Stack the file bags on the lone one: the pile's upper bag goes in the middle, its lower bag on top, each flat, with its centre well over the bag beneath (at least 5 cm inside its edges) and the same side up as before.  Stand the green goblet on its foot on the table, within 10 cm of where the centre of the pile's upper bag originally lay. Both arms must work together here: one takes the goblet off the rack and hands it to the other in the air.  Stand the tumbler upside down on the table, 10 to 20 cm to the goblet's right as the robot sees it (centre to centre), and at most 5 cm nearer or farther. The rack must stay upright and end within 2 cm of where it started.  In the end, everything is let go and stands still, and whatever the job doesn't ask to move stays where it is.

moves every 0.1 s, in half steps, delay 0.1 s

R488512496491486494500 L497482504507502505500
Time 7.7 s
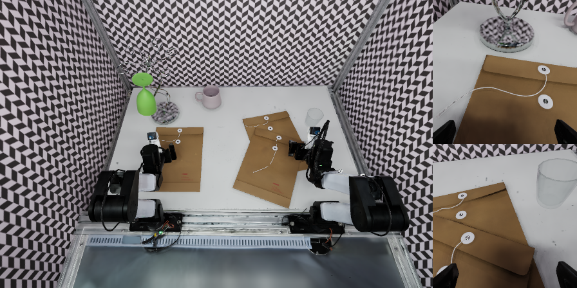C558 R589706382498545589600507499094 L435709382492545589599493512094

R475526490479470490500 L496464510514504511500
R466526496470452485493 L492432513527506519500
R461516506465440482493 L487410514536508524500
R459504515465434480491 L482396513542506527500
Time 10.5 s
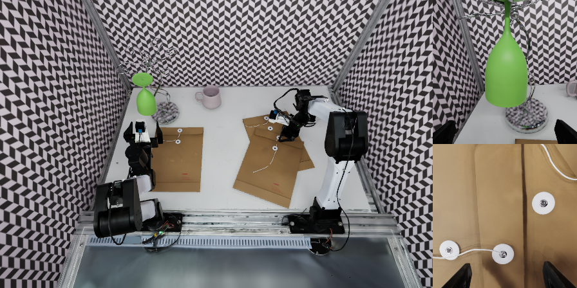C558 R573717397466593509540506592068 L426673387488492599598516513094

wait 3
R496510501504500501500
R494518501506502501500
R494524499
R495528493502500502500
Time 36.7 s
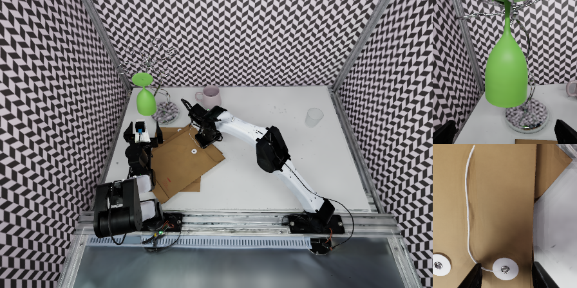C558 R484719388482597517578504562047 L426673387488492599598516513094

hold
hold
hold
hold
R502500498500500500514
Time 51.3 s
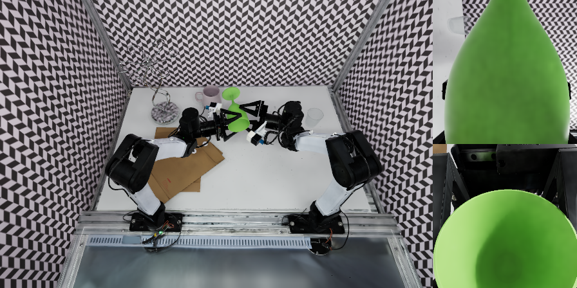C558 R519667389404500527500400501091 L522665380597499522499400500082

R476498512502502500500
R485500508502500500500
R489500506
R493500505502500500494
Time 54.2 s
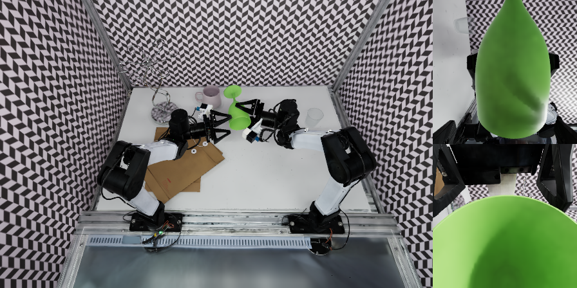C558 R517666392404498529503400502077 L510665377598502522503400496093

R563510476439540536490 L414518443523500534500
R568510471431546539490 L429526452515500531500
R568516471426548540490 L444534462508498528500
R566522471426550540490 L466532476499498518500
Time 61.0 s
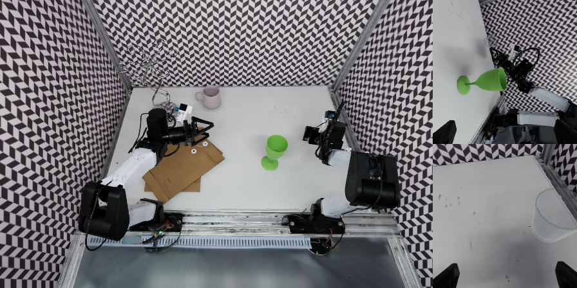C558 R609702396516551585598500482092 L494663369595515528522405478093

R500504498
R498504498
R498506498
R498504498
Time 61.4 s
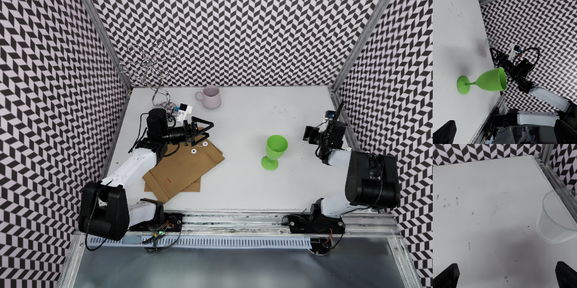C558 R610702396516551584598500481092 L494663369595515528522405478093

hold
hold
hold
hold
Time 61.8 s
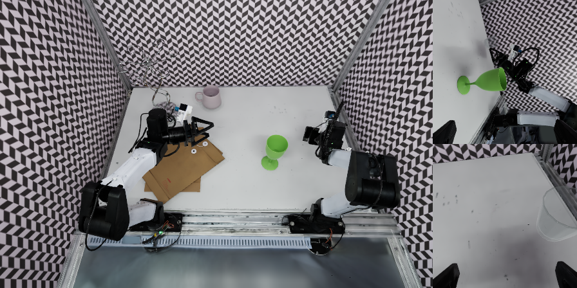C558 R610703396516552584598500481092 L494663369595515528522405478093

hold
R511500494500502500500
R522502488498506500500
R547502473498514500500
R569502461498522500500
R576498458500524500500
R566500456500520500500
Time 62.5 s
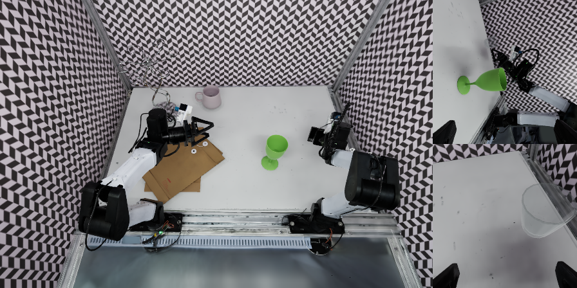C558 R617703394523552582596500473092 L494663369595516528522405478093

R545506463500514500500
R528510468498510500500
R512510478
R503506482
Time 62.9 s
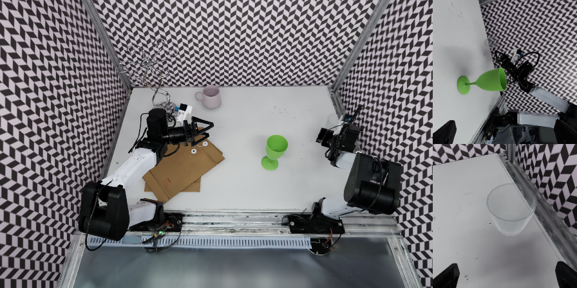C558 R625702390530552580594500465092 L494663369595516528522405478093

R501506484
R501506484
R501508484
R501508484
R500506488
R501502494
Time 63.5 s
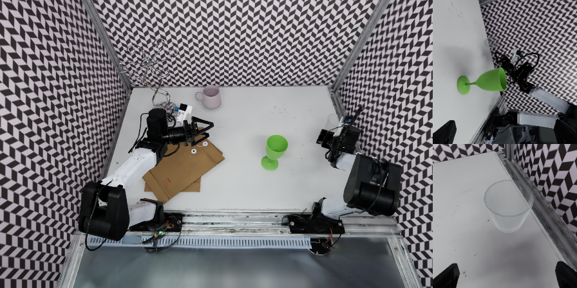C558 R625703389531552579593500464092 L494663369595516528522405478093

hold
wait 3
R506494515504500499500
R513488529507500497500
R525494557507500497500
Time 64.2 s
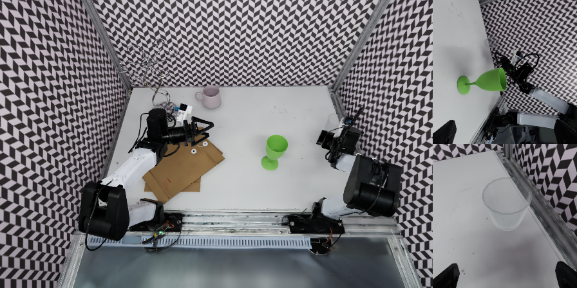C558 R626703388531552579593500464092 L494663369595516528522405478093

R537498583507502497500
R539502594509500497500
R538506590509500497500
R531514578507500497500
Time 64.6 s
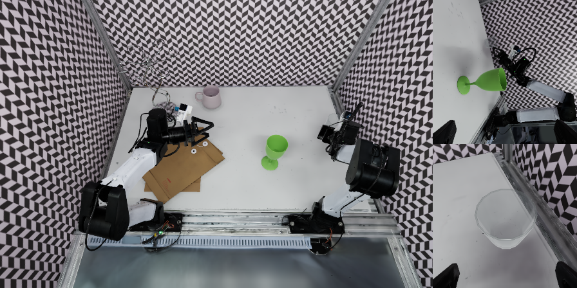C558 R630706398532552579593500463092 L494663369595516528522405478093

R530522576507500497500
R523522567
R521522558504500499500
R515514543
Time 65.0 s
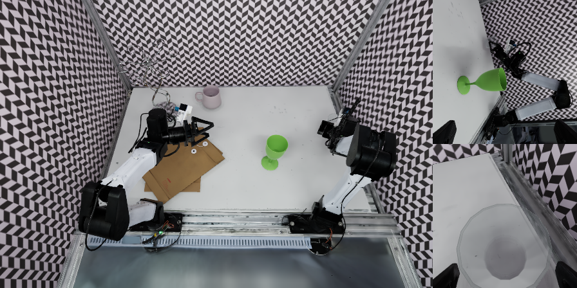C558 R634712407532552579593499463092 L494663369595516528522405478093

R510508534502500500500
R506506523500500500494
R503506519500500500494
R502508514500500502489
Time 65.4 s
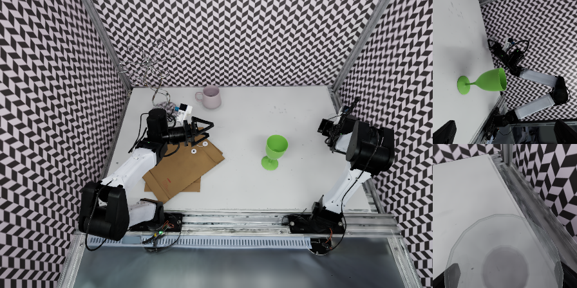C558 R635713410532552580593499463091 L494663369595516528522405478093

R500510512498500502492
R500508512
R500508512
R500508512
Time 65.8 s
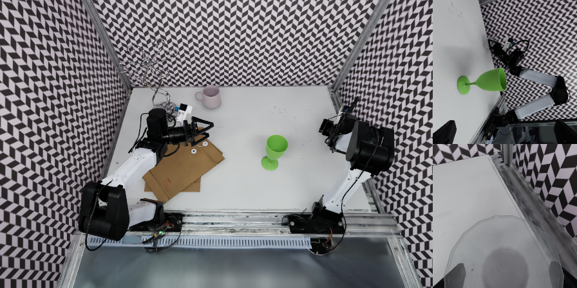C558 R636712411532551580593499463080 L494663369595516528522405478093

R501510508
R500510502498500502475
R500506500498500502475
R498504500500500500486
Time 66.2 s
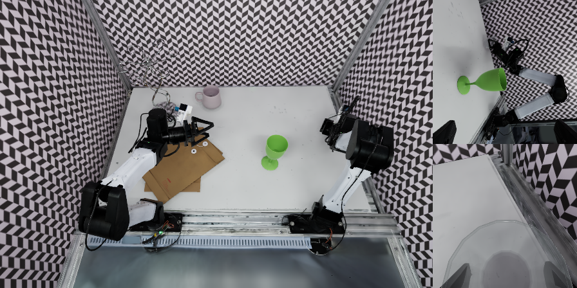C558 R636713412532552580593499463070 L494663369595516528522405478093

R498504500500500500487
R500504498500500500487
hold
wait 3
R498504498
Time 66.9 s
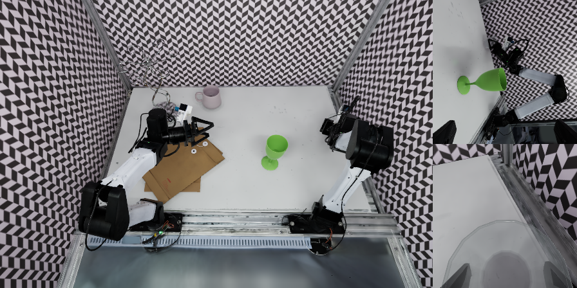C558 R636713412532551580593499463070 L494663369595516528522405478093

R498504498
R498502498
R498502498
R498502498
R498502498
R501502496
R501502496
R498502498
R496502497
R498502498
R501502496
R501502496
hold
R498502498
R498502498
R498502498
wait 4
R494512487485498504490
R492522474471496505490
R479516458452496510490
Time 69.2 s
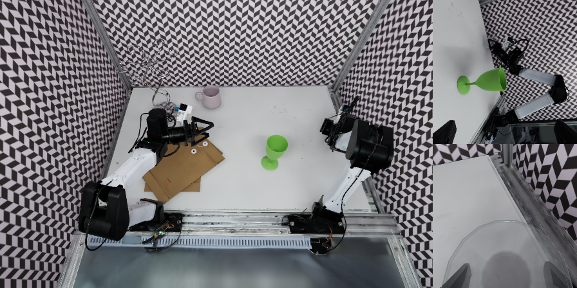C558 R636713412532551580593499463070 L494663369595516528522405478093

R465510445435494513490
R443506431420492517490
R424502422412488518490
R412496420412486520490
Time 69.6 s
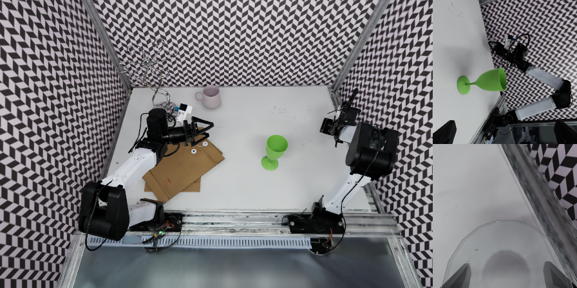C558 R632712407526573563594496466070 L494663369595516528522405478093

R411490416412488520490
R412486418413488520490
R416490423415488520490
R417498425415488522490
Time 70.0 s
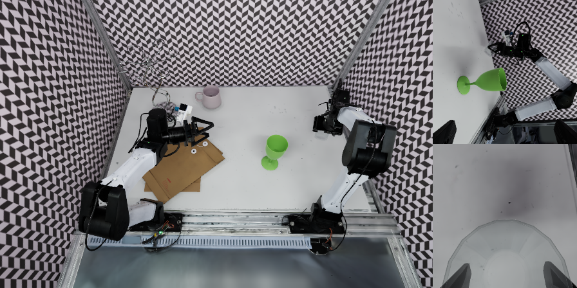C558 R619710400515592536597494476070 L494663369595516528522405478093

R420498424413488522490
R421496428415486522490
R421492430415486522490
R424500443424486520490
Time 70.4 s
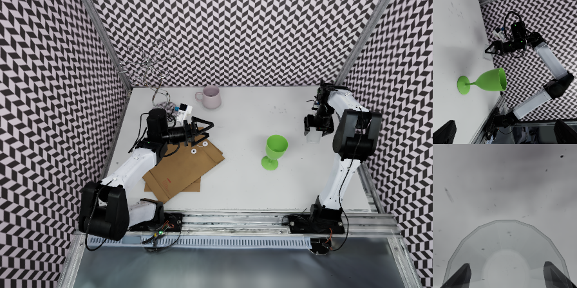C558 R606711393504600493599496487070 L494663369595516528522405478093

R428506459430486519490
R453512476456490511490
R476514488477496504490
R493506483488500502490
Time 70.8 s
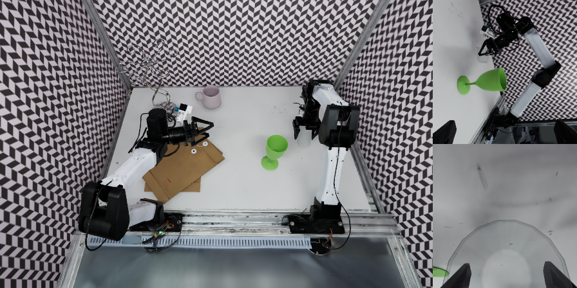C558 R597715392499595468600499494070 L494663369595516528522405478093

R496508489494500501490
R496506485491500503490
R497506483489500502490
R498504486491500503490
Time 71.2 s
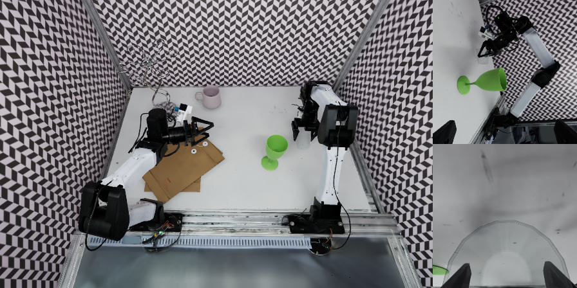C558 R596716390499593465600499495070 L494663369595516528522405478093

R496504485491500503490
R496504485491500503490
R496504487492500501490
R498502489492500501490
R498502489494500501490
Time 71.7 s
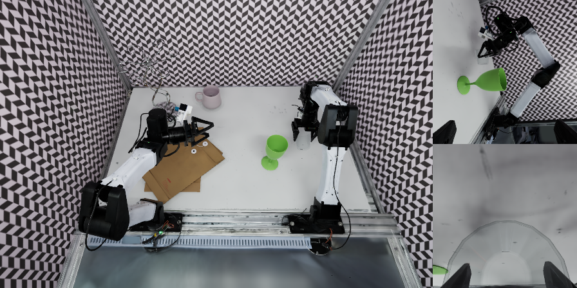C558 R596716390499593464600499495069 L494663369595516528522405478093

R500502490494500501490
R497502491494500501490
R499502494
R499502496
hold
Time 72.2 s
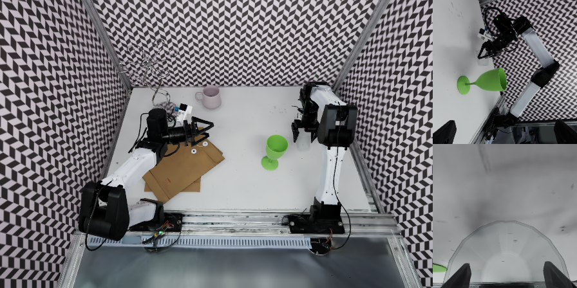C558 R596717388499592461600499495069 L494663369595516528522405478093

hold
hold
hold
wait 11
R500500502502500500521
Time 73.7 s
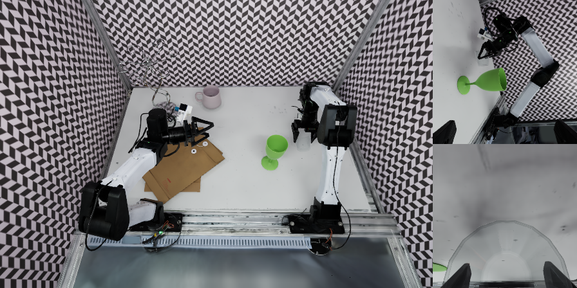C558 R596717388499592460600499495069 L494663369595516528522405478093

R500500502502500500521
R500502512506500501515
R502504523510500500500
R503500531529500499500
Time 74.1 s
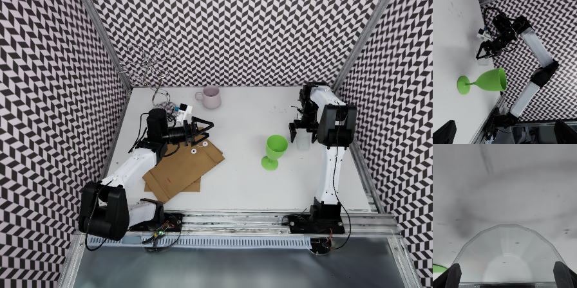C558 R595717388498592460600500495089 L494663369595516528522405478093

R504496539543500497500
R504480539566500495500
R504452549588500495500
R504434558603500493500
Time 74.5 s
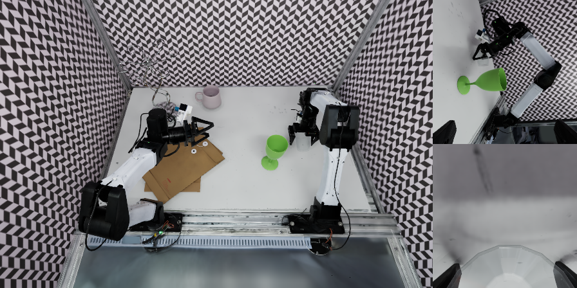C558 R595722388498596472600501495089 L494663369595516528522405478093

R505430568609500494500
R506436570609500494500
R507440568607502494500
R507436566607502492500
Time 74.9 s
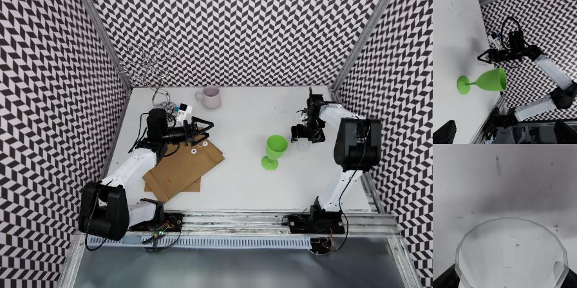C558 R595716388500600510600501495089 L494663369595516528522405478093

R507428568611502492500
R508418570615502493500
R509410568619504494500
R508406562619504494500
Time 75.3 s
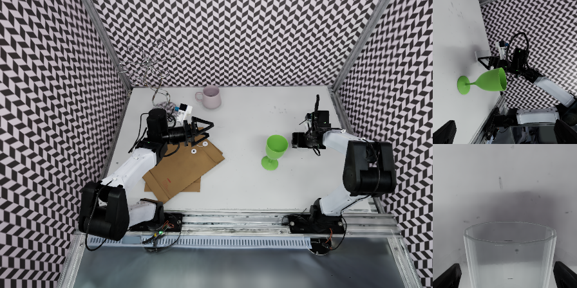C558 R595716387502588547600500496089 L494663369595516528522405478093

R505402556619502494500
R506414550603502493500
R507422544588502495500
R506442537568502495496
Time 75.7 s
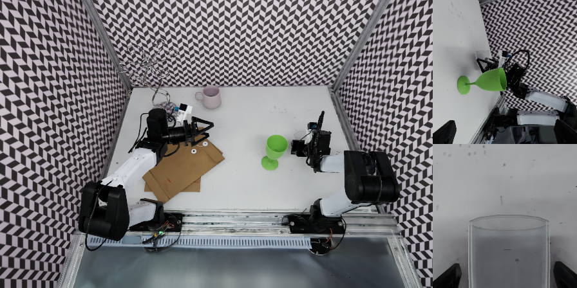C558 R595717388503562579600500496089 L494663369595516528522405478093

R505458529553502497500
R504462525539502496500
R505468517529502497500
R505456517527502498500
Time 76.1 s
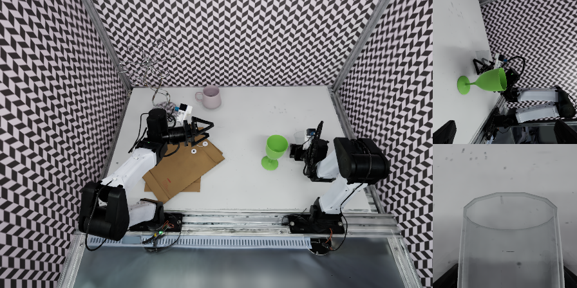C558 R595722388504553585600500496086 L494663369595516528522405478093

R505454517525504498500
R504454515523502498500
R504458513520504499500
R506460511518504499500
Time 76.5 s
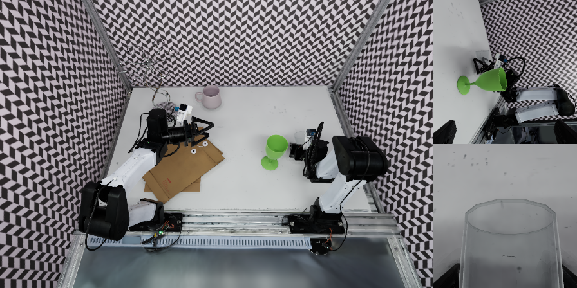C558 R595721389504550587600500496086 L494663369595516528522405478093

R507464509516504499500
R507466509516504499500
R505468509514502498500
R505472509512502498500
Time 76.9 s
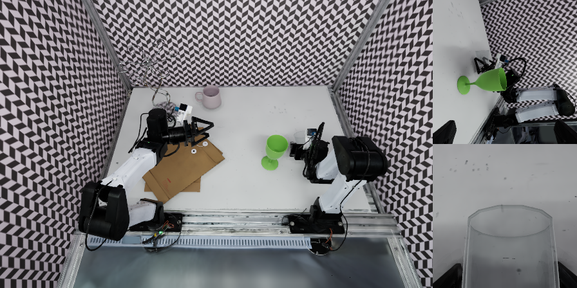C558 R595720389504548588600500496086 L494663369595516528522405478093

R503480507508502499500
R501490504
hold
R502504498
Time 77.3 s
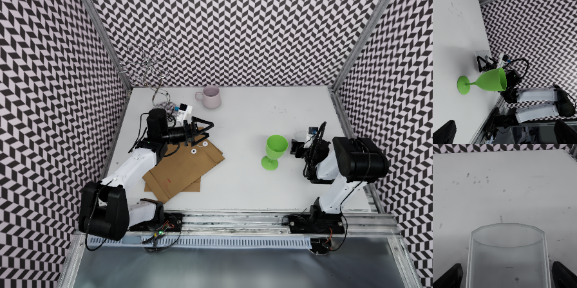C558 R595716391504542591600500495086 L494663369595516528522405478093

R500504498
hold
R498504498
R500504498
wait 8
R500502500498500500469
R500502500498500500469
R500502500498500500484
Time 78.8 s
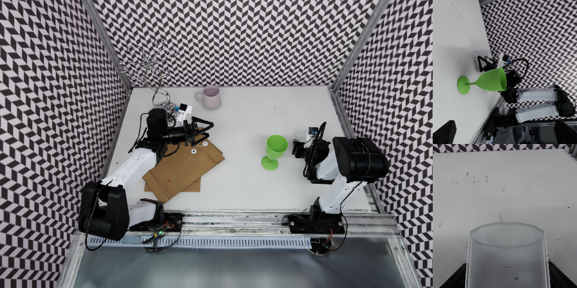C558 R596716391505543590600500495069 L494663369595516528522405478093

R500502500498500500488
R500500500498500500488
R500502500500500500488
R500520486482500501490
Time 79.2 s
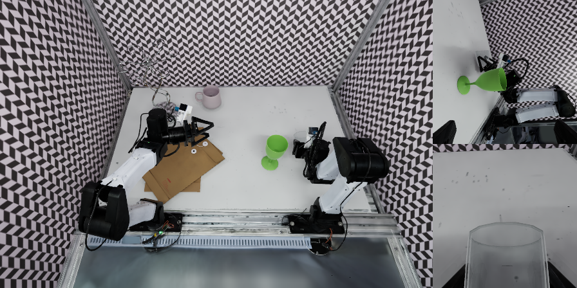C558 R596716390505543590600500495068 L494663369595516528522405478093

R499536471464498500490
R496530453443498503490
R494522438427498502490
R494514428414498504490
